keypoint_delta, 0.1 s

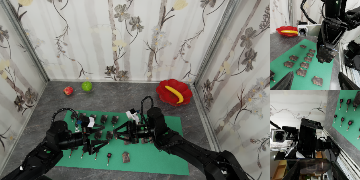R -52 644 314, -98 18 -6, 18 98 5, 51. L -117 655 314, 94 18 29, 33 -21 -92, 83. Camera 874, 3 74 67, 100 -4 0

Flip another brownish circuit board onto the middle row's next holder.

R491489510510471476487452468 L507486502496482464522443485
